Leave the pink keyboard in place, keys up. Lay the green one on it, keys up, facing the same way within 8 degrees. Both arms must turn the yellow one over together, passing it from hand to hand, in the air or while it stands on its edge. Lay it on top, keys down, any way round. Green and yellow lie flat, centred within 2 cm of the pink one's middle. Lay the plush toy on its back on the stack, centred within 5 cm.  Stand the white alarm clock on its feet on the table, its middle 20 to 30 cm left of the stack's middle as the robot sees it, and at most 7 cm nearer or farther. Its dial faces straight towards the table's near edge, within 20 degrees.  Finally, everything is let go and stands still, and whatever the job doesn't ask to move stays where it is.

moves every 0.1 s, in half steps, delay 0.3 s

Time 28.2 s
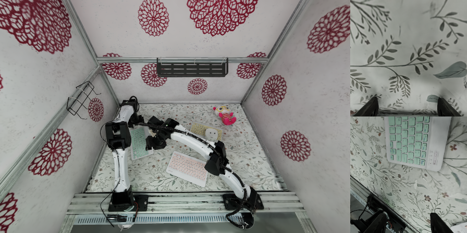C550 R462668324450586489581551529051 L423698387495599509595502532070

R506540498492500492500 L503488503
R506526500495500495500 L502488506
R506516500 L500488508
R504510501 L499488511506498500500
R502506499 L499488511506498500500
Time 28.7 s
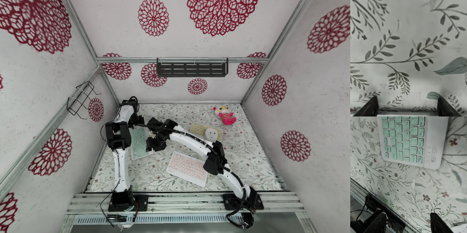C550 R462673324452586485582551526051 L424698386496600507595501531070

L499488511506498500500
L499490511
R498496501 L499490511
R496494501 L498490509
R496494501 L500490506
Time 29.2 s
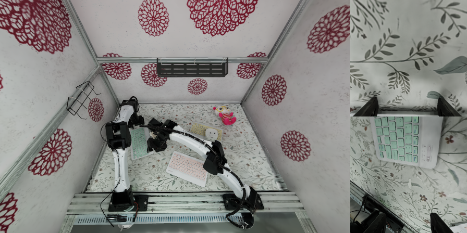C550 R463675324453587484583549525051 L424698386497600506595501531070

R498494501 L499492504
R498494501 L501492502
R498494501 L500492500
R500494500 L500492500
R500496500 L500492500
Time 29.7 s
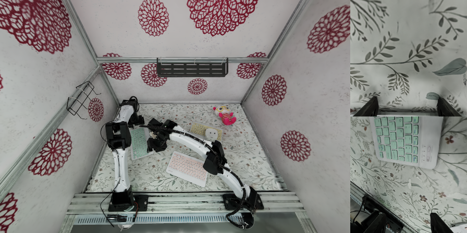C550 R463675324453587484583550525051 L424698387496600507595501531070

R500496500 L500494500
R500496500 L500494500
R500496500 L500494500
R500496500 L500494500
R500496500 L501494498
R500496500 L501496498
R500496500 L504500491499500498500
R500496500 L506508482
R500496500 L509514473495500497500
L512514466495500497500
R500496500 L513510463
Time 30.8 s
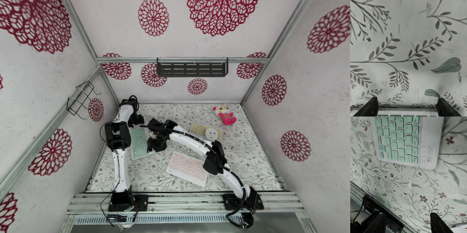C550 R463675324453587484583550525051 L424696387497600509595500532070

L517510454
L522514443494502500500
L526514441
L530514440496502499500
L531514438
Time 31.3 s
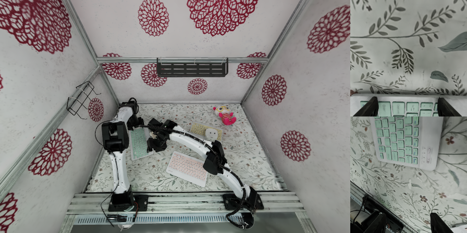C550 R463675324453587484583550525051 L425696379498600508595500533070

L530514440
L527514439496500499500
L530514434
L531516430
L528512433494500500500
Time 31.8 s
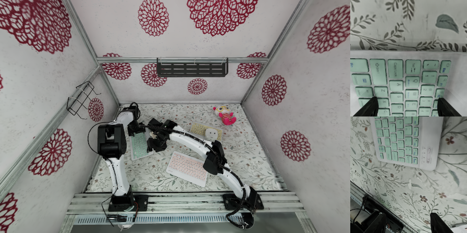C550 R463675324453587484583550525051 L430696366498600506595500532070

L524512440491502498500
L515494461491500498500
L508478467487498499500
L501456471492478500500
L495440472494458500500
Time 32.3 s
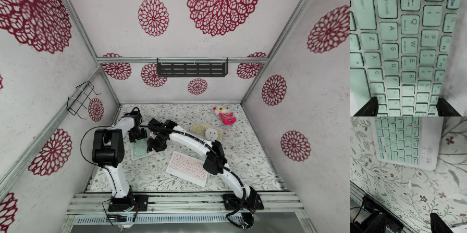C550 R463675324453587484583550525051 L435695354499600504595499532070

L487442452498426501500
L481452428498400501500
L477472398492384500500
L470488380485374498500
L467494368483360498500
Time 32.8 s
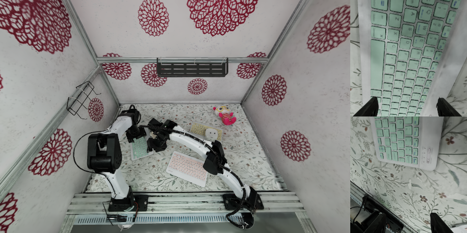C550 R463675324453587484583550525051 L435684350499600507586497552070

L465492358485348498500
L469490365485358500500
L472490377485372500500
L479498411485406500500
L484506430484434500500
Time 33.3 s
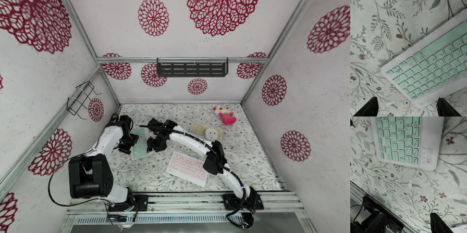C550 R463675324453587484583550525051 L429677329499600505522495597070

L490512453484462502500
L493518465484480502500
L495518472484490502500
L495518474484494502500
L493516475484496502500
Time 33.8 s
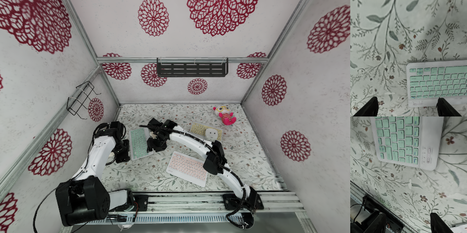C550 R463674324453587484583550525051 L426673317499600505472494596070

L493518475484498502500
L494516479486500502500
L498514484490500501500
L500508492494500500500
L499504498
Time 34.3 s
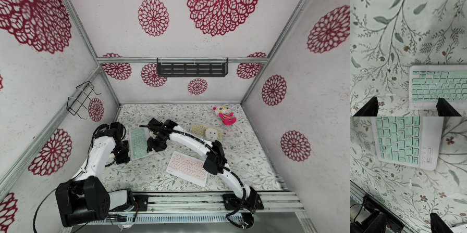C550 R463674324453587484583550525051 L426674315498600502469497595070

hold
hold
hold
hold
L498500525502520501515
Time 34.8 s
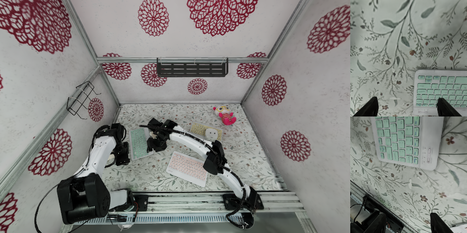C550 R463674324453587484583550525051 L425676314498600498469501595070

L499504550505538503515
L497508598505570505508
L495508640510594506500
L497512670512614505500
L499514678511622503500
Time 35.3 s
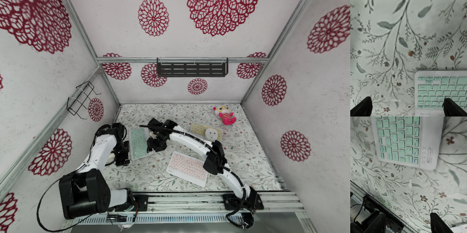C550 R463674324453587484583550525051 L425677316498600496476504597085

L501518692511636503500
L501518702509646504500
L503518694509642502500
L506518674505636503500
L508518641503612503500
